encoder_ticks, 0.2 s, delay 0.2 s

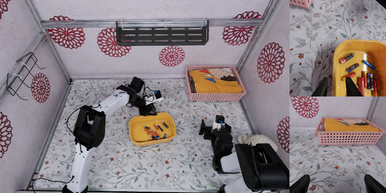R joints 1 92 9 68 6 0, 354 -318 101, 97 -9 -23, -8 -100 4, 88. L joints -26 133 110 -44 38 43, 427 -21 94, 1 -69 -73, -98 -16 14, 29. Camera -105 1 882, 63 3 -78, 2 -100 -3
2056,3089,2154,2822,2116,2046,88,1750,3561,3297,1546,2481,2534,29

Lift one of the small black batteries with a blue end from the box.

2051,3012,2175,2679,2089,2068,88,1697,3580,3438,1346,2323,2188,22
